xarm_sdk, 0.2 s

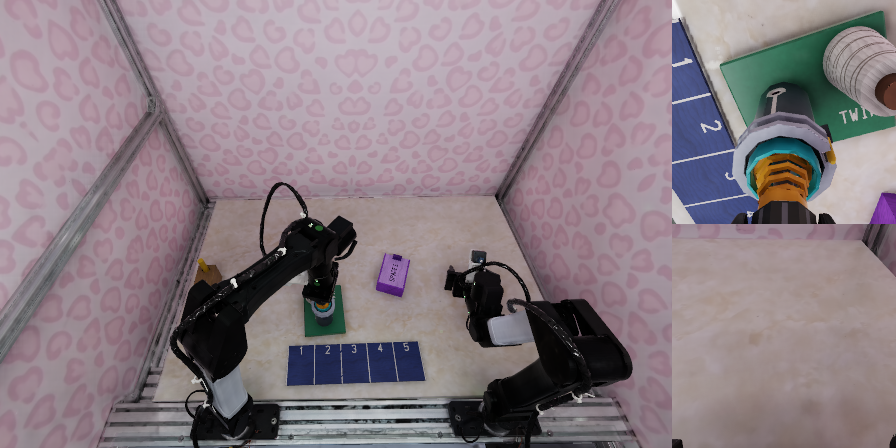R 367 -328 80, 90 -20 -38, -17 -98 10, 92. L 253 98 158, 0 -1 -100, 97 -23 0, 34. Camera -115 61 884, 64 0 -77, -1 -100 -1
right.set_servo_cartesian([366.7, -328.2, 80.0, 165.9, -66.8, 3.1])
right.set_gripper_position(850)
left.set_servo_cartesian([253.5, 97.6, 157.9, -180.0, 0.6, 76.6])
left.set_gripper_position(311)

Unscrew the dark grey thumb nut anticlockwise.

right.set_servo_cartesian([366.7, -328.2, 80.1, 165.9, -66.8, 3.1])
left.set_servo_cartesian([252.8, 99.0, 158.9, -179.5, 0.1, 77.2])
left.set_gripper_position(421)
